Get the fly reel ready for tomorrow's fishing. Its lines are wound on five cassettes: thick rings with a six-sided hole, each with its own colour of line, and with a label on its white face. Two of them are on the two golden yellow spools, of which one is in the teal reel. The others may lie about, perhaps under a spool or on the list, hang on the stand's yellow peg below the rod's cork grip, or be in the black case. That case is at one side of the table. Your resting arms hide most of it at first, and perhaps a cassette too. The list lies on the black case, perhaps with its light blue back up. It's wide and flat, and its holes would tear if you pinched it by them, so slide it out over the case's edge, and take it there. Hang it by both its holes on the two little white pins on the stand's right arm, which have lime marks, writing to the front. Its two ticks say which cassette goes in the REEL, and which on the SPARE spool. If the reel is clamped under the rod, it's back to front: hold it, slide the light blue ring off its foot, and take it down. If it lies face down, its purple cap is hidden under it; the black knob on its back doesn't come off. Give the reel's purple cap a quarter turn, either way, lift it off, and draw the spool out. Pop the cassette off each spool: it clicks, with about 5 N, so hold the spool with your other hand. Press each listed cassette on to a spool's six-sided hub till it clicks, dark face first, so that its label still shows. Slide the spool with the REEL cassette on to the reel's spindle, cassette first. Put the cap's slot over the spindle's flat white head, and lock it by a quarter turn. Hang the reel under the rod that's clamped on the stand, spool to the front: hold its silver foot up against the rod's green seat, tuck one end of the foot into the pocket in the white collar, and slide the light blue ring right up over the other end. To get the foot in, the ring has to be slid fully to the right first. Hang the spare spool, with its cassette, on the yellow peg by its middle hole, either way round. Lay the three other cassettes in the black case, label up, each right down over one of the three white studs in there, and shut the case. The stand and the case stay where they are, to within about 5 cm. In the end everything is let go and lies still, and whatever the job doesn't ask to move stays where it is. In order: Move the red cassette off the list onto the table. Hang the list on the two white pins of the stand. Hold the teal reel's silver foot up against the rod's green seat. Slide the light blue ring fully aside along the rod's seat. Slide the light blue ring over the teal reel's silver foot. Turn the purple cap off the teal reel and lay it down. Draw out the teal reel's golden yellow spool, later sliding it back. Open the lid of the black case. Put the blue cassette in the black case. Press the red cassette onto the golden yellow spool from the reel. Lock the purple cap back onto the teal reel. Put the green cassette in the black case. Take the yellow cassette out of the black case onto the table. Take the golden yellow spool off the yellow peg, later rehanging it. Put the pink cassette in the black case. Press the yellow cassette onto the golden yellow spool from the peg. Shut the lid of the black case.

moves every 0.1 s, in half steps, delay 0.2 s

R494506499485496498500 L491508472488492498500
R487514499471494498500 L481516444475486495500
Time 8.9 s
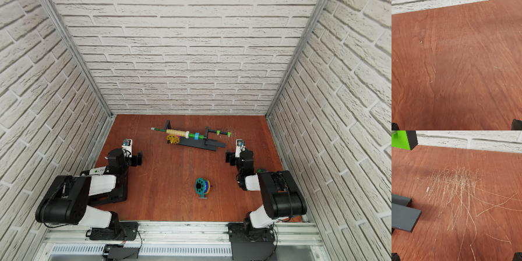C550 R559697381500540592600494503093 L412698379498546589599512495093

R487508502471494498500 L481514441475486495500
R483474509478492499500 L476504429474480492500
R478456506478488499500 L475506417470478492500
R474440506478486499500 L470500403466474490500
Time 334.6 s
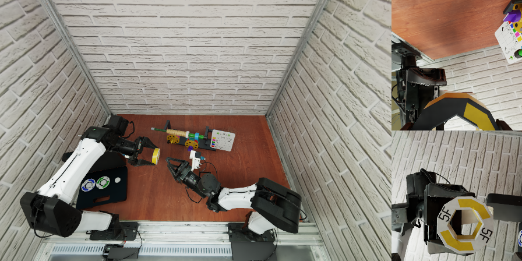C550 R472653337419480555489597521092 L459653344581559502512480597066

L506486501
L502496501
hold
L498504499
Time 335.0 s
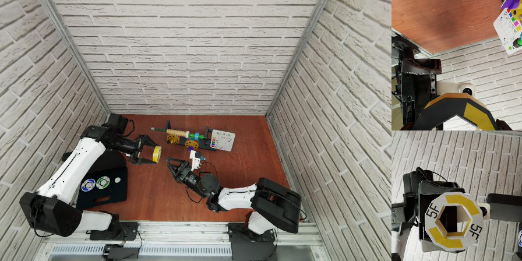C550 R472653337419480555489597521092 L461651344583556502513478597066

L498504499
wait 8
R491496508503502499500
R479494516506504497500
R467488525507504495500
R459482532509504496500
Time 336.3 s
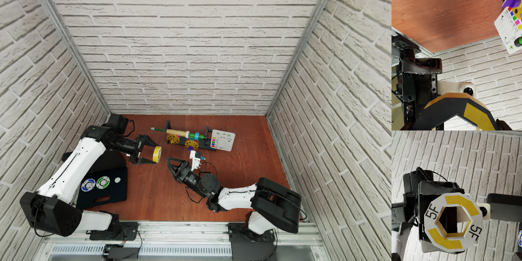C550 R472653337419480555490597521093 L461651344583556502513478597066

R462482531509504496500
R475490525507504495500
R478496522506504497500
R479496520504504497500
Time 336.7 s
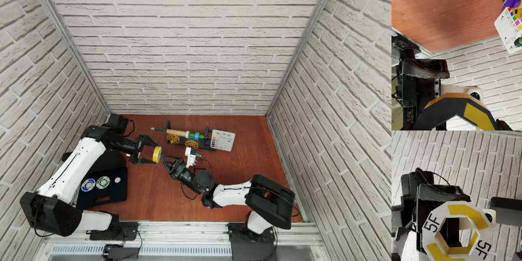C550 R466650340419479555490597523093 L461651344583556502513478597066

R478492522
R482490520
R484488521
R483492522
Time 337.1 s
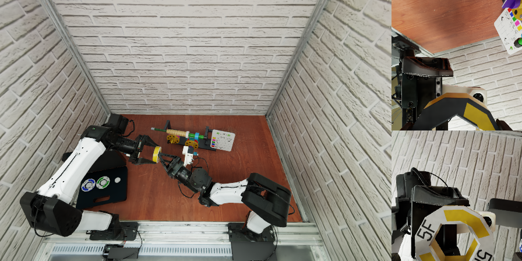C550 R464650342419479555491597523093 L461651344582557502513478597066

R482494524
R484494521
R488496516
R491498516
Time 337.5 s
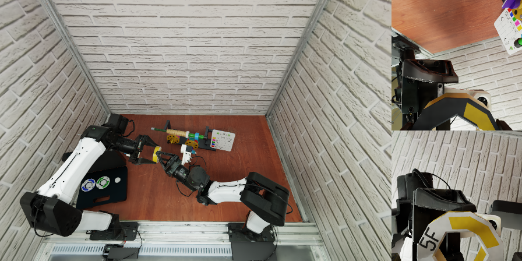C550 R462649343419479555491597523093 L461651344582557502513478597066

R492498514
R494498515
R495498513
R495496513
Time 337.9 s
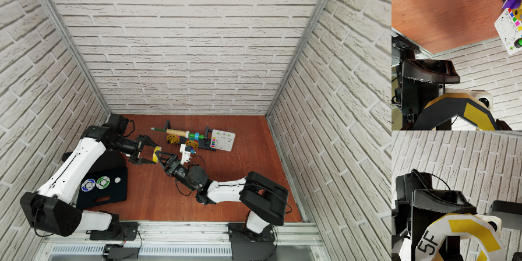C550 R462649343419479555491597523093 L461651344582557502513478597066

R496496511
R498498508
R498500503
hold
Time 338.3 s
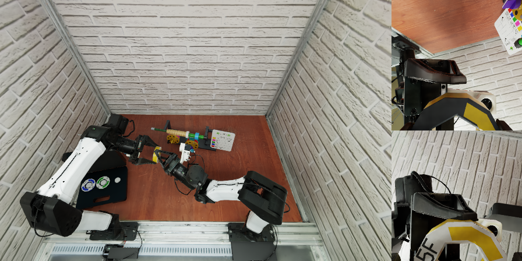C550 R461649344419479555491597524093 L461651344582557502513478597066

hold
R500498500502500501494
R500498500502500501494
R500498500501500503488
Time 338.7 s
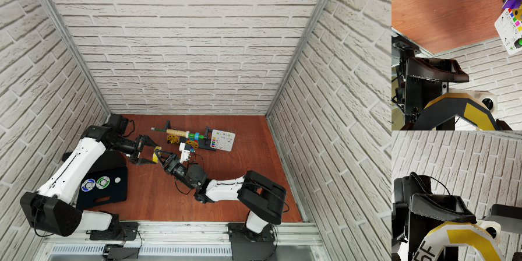C550 R461649345419479556492597525091 L461651344582557502513478597066

R501496498501500503488
R501494498501500503488
R503494499501500503488
R503494499501500503488
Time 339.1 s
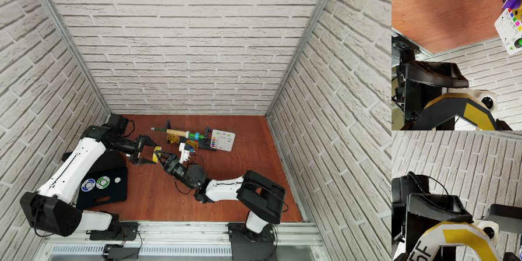C550 R461650345419480556493597525074 L461651344582557502513478597066

R503494499501500503488
R501496498501500503488
R501496498501500503494
R501496498501500503494
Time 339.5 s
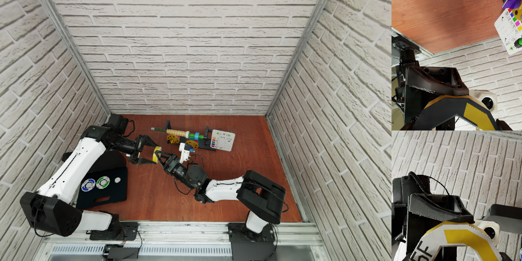C550 R461649345419479556492597525066 L461651344582557502513478597066

R503496499501500503494
R503496499501500503504
R501496498
R501496498
R503496499
R502496501
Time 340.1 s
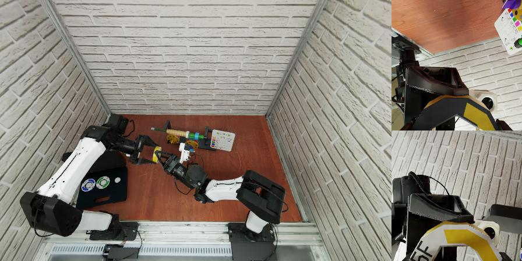C550 R461649345420479556492597525066 L461651344582557502513478597066

R503496499
R501496498
R501496498
R503496499
R503496499
R503496499
R501496498
R501496498
R503496499
R503496499
R503496499
R501496498
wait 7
L500500500500500500528
L500500500500500500528
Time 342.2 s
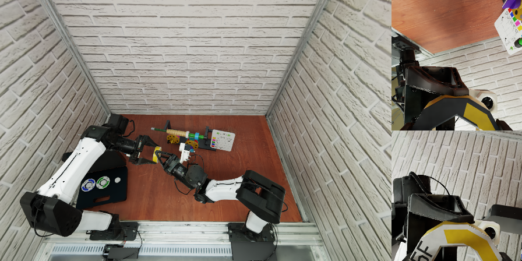C550 R461649345420479556492596525066 L461651344582557502513478597066

L500500500500500500518
R496518503498500492500
R495522504497500489500
R494522503497500489500
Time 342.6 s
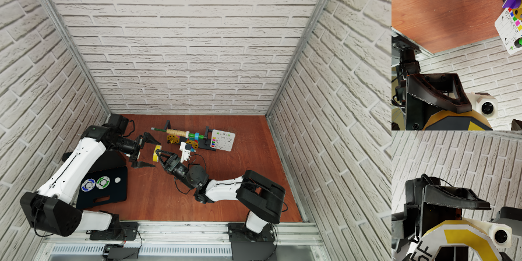C550 R462646344421474555487595527066 L461651344583556502513478597092

R495520502497500489500 L498500499
R495516502498500492500 L499500497
R497508501 L490496494497498501500
L480490491496494500500
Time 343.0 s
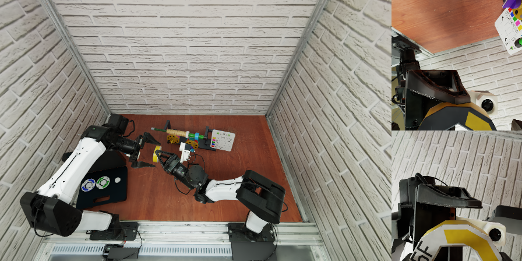C550 R461649345420478555490596525066 L461651344583556501513478597092

R500500500 L464478491497490501500
R500500500501500498500 L450464495500484500500
R503512499500500488500 L434458507504478500500
R505526496496500479500 L425454515508474498500
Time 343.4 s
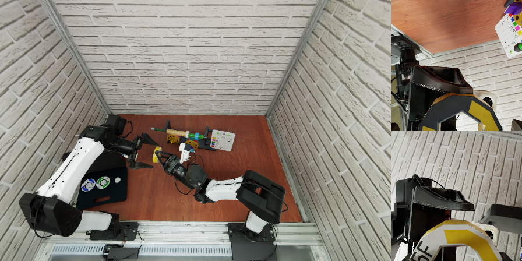C550 R461650345420479556492597525066 L456651343582557503508482598092

R505524496495500481500 L442464513508480498500
R510540494493502471500 L443476516507478499500
R513556493491502463500 L439480523507476499500
R513560493491502463500 L440480526507474499500
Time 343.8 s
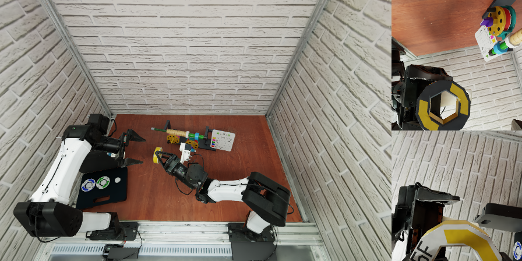C550 R462650344419486556499597524066 L446647346580557515495482598092

R517564494490504457500 L448482523509478500500
R520572493489504450500 L462482518509484500500
R523576492488504447500 L504482500509502500500
R525572493488506447500 L543482485509518500500
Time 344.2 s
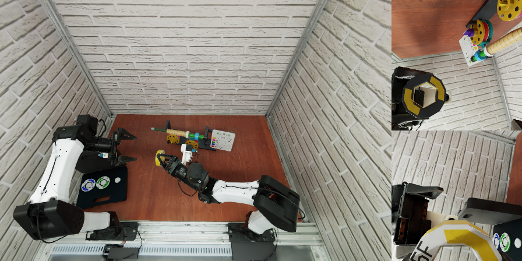C550 R465656343418502557517596521066 L437647350578557526481482597092

R519560495490506457500 L555482480509524500500
R516552495491504458500 L568482474507528499500
R516542493493504459500 L568482474507530499500
R511528492495504468500 L562482475507526499500
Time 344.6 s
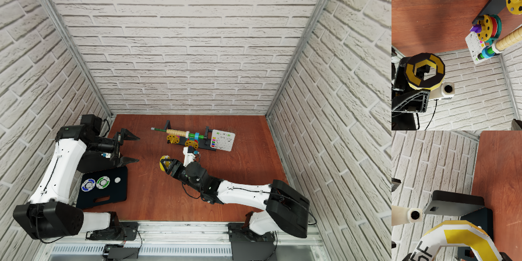C550 R469666342422525557539591515066 L443647347580557518491481598092

R514530492496504463500 L538482489507516499500
R518538492494504458500 L514486503505504498500
R523544492493506452500 L502486508505500498500
R526548490492506449500 L501486510505498498500
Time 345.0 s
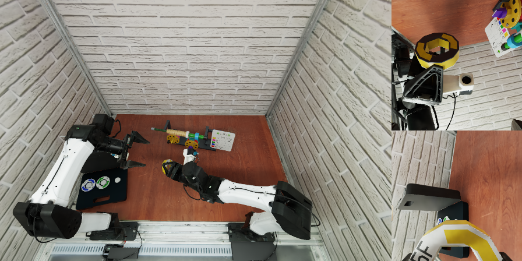C550 R471671340428540557555582512066 L451646343582557508503481598092

R527552488491506447500 L501486510
R529560489492506445500 L501486510
R527568492491508442500 L500488509
R529576493490508440500 L502492505
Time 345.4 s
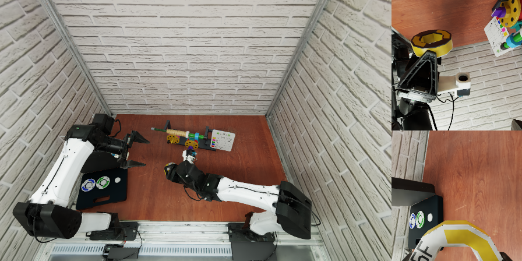C550 R475675338439557555572569508066 L451646343582557509503480598092

R529576493491508438500 L501498503
R529572493490508440500
R525570496492506441500
R523572499493506439500
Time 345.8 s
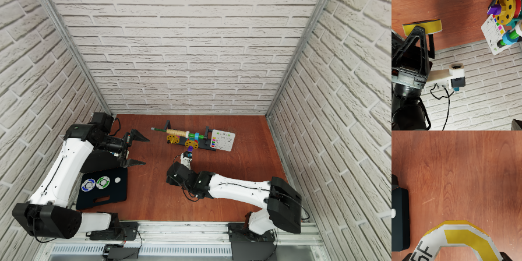C550 R477684337457573553588548504066 L451645344582557510502478598092

R515578506493506439500
R506582510493506439500
R492584518494506446500
R485582522497506452500
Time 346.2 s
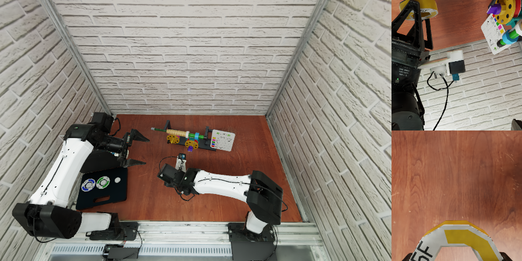C550 R476694338478584549597525501066 L451645344582556510502478598092

R486568520498506462500
R495562513501504470500
R502556508503504479500
R506552506504504481500
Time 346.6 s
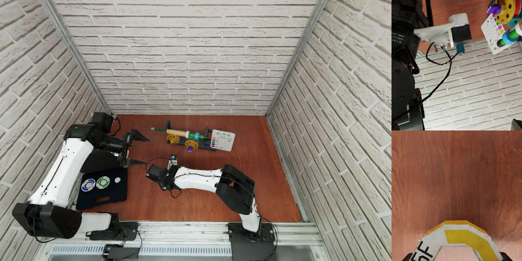C550 R471704341492588546600509500066 L451645344582556510502478598092

R506550506503504486500
R503544506504504489500
R503538506505504491500
R504538505505504491500
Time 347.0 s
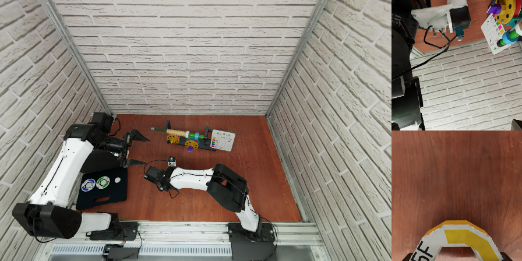C550 R471709341496589545600505500066 L451645344582556510502478598092

R510536503505504491500
R513538501504504489500
R519542499502504488500
R522548498502504485500
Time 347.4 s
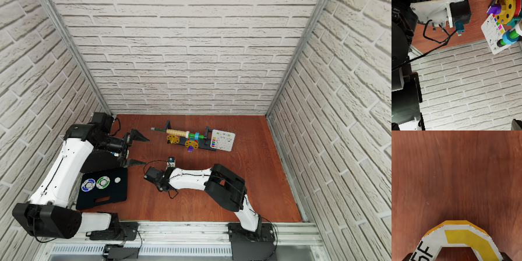C550 R470710342494589546600507500066 L451645344582556510502478598092

R524548498502504485500
R524544498502504485500
R523536497503504486500
R522532498503504486500
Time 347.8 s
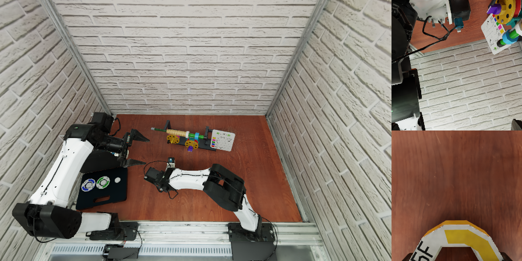C550 R470712342494589546600507500066 L451645344582556510502478598092

R522532498503504486500
R521530496501502487500
R515520494500502491500
R508506498
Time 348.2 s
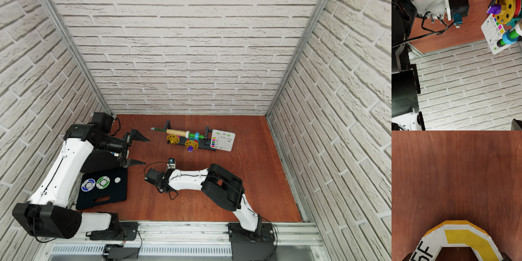C550 R471716342498588547600502499066 L451645344582556510502478598092

R503498499
R503498499
hold
hold
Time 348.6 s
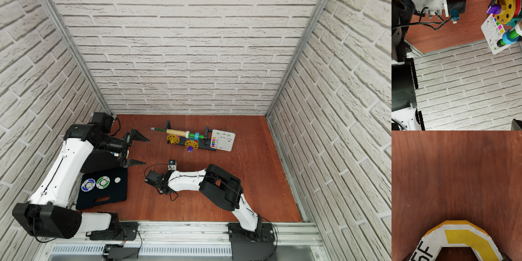C550 R472717342500588547600501498066 L451645344582556510502478598092

hold
hold
hold
hold
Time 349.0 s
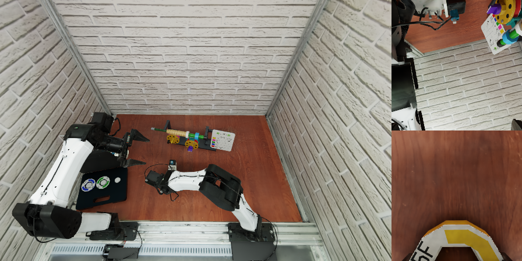C550 R473717342501588547600500498066 L451645344582556510502478598092

R497498501499500502528
R497498501499500502528
R497498501499500502518
hold
hold
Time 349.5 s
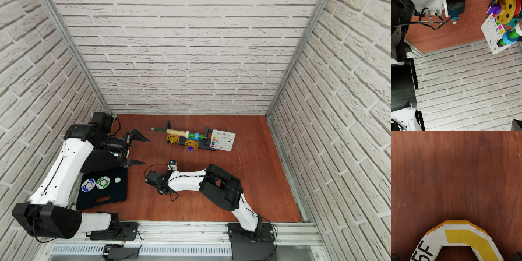C550 R473717342501588547600500498092 L451645344582556510502478598092

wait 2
R498498499
R500486500500500500500
R503474499
R499450506506498501500
R497426514512496502500
R494412531529490505500
R495404545543486508500
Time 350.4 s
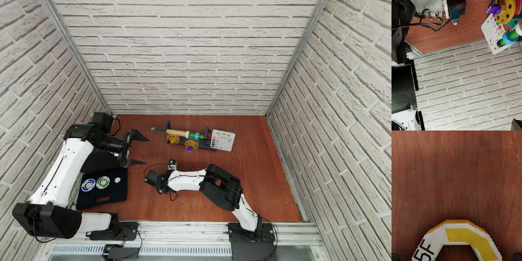C550 R473715342501588547600499498092 L451645344582556510502478598092

R501414551552486506500
R508430551555488501500
R507438552557492497500
R503438557558496498500
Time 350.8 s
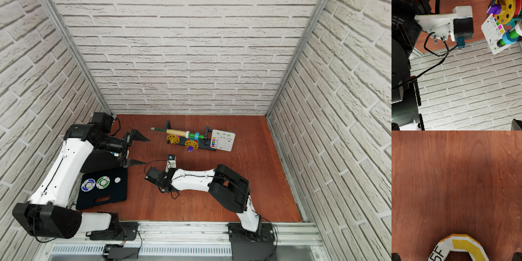C550 R473704348496578563600502504092 L451645344582556510502478598092

R495432562560498499500
R489426568562502500500
R487426573562506500500
R486434577561512498500
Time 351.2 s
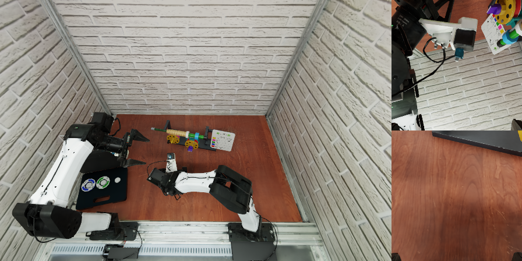C550 R473699355496561579600497508092 L451645344582556510502478598092

R492454578555518492500
R500474578551524487500
R497478583547528490500
R491470582545530493500
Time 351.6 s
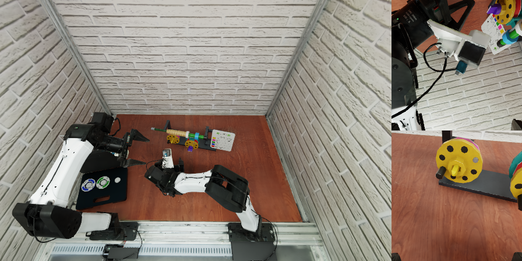C550 R470694365501539592600492503092 L451645344582556510502478598092

R492468562535524499500
R491476548527518501500
R493486537520514502500
R488496537515512502500
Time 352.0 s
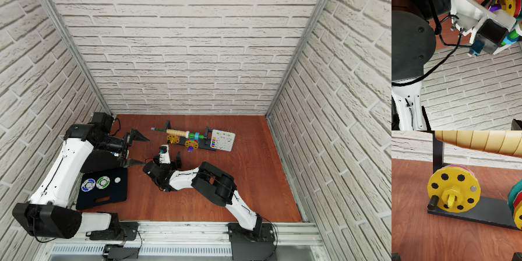C550 R468693375512523597599488491092 L451645344582556510502478598092

R490504534512512500500
R495504529509510500500
R498502524509508500500
R499502522508508502500
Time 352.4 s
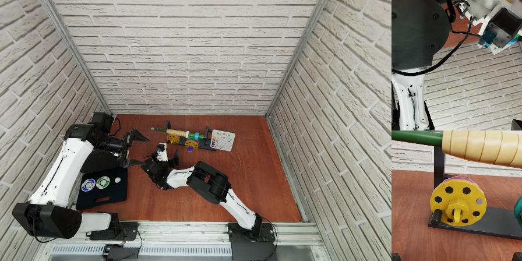C550 R465693379516518597598488486092 L451645344582556510502478598092

R497504521508508502500
R496506523506508501500
R498506520506506501500
R502504513504506500500
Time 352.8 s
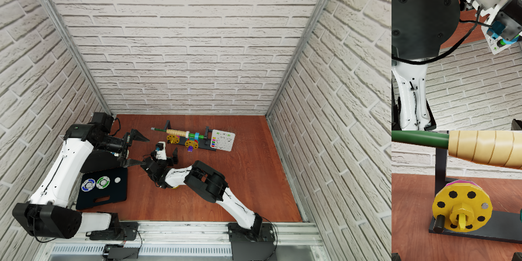C550 R464694382518516597598488484092 L451645344582556510502478598092

R506502510504504500500
R505500507
R505500507
R505504507
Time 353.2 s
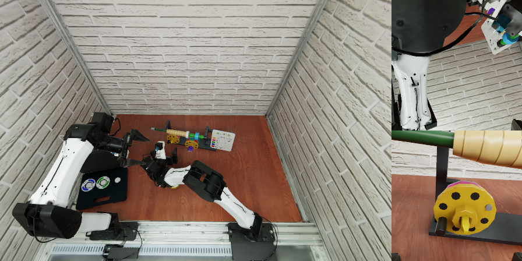C550 R463694383519515597598487483092 L451645344582556510502478598092

R504504505
R503504504
hold
hold
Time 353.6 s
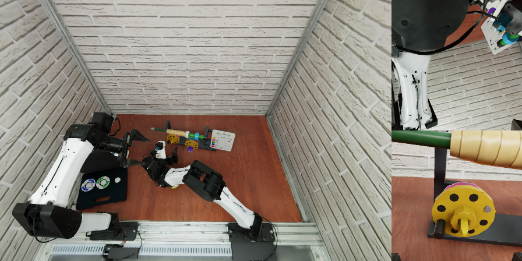C550 R464695383520514597598488482092 L451645344582556510502478598092

hold
hold
hold
R503500511
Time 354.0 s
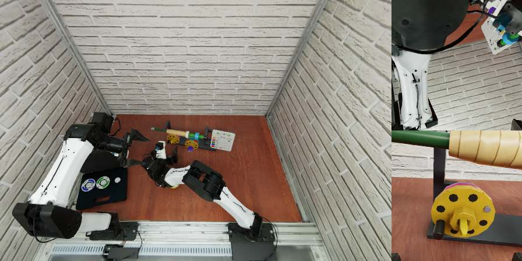C550 R464694384520514597598488481092 L451645344582556510502478598092

R505500524
R513500542
R515500550
R510502540497498501500
R502502533
R496504528497494501500
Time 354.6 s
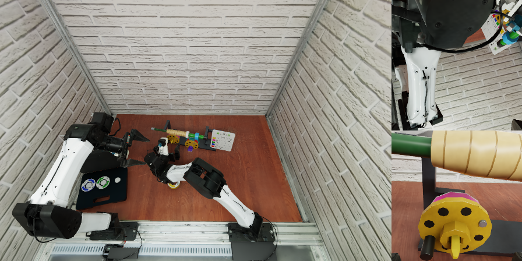C550 R469694391524513596597488478092 L451645344582556510502478598092

R491508516497492501500
R491510516497492498500
R492510514498494499500
R493506517497494501500
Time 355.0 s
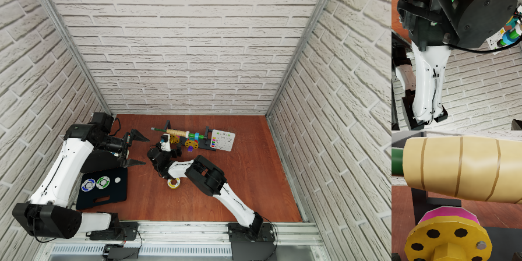C550 R469694394524514596597489478092 L451645344582556510502478598092

R496504519
R498504520
R498506520500496500500
R495510513
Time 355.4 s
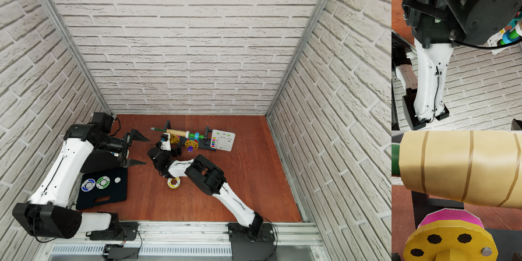C550 R470694397524514596597489478092 L451645344582556510502478598092

R492510507
R489504503497494501500
R490500501499494502500
R490498501499494502500
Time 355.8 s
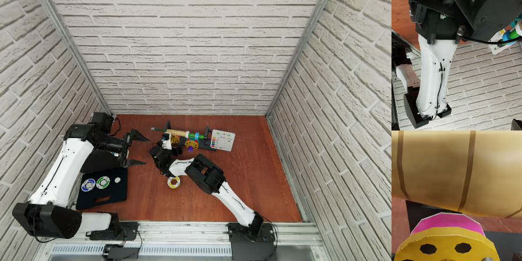C550 R471695398524513596597488477092 L451645344582556510502478598092

R493500501
R496500500
hold
hold
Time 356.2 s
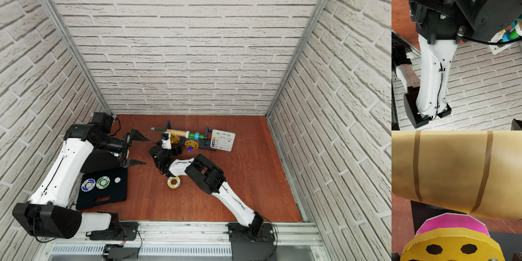C550 R469695399522514597597488479092 L451645344582556510502478598092

R500498500500500500494
R500498500500500500494
R501498498500500500488
R501498498500500500488
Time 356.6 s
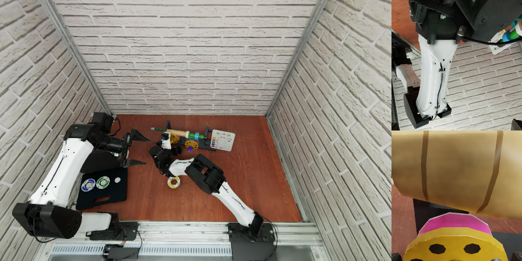C550 R469695399522514597597489480087 L451645344582556510502478598092

R503498499500500500488
R503498499500500500488
R503498499500502500488
R503498499500502500494
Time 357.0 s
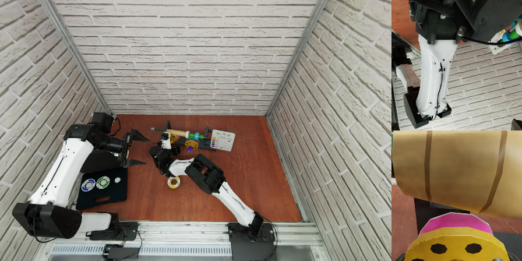C550 R469696399521514597597489480076 L451645344582556510502478598092

R503498499500502500494
R503498499500502500494
R503498499500502500504
hold
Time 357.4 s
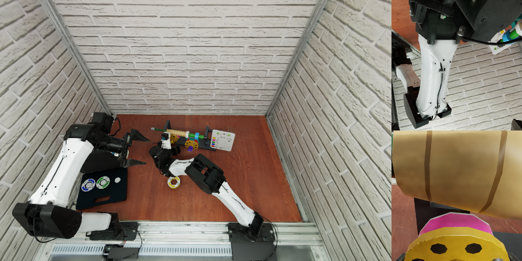C550 R469696399521514597597489480076 L451645344582556510502478598092

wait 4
R504498497
R503496495
R503496490
R503494486
R504494484
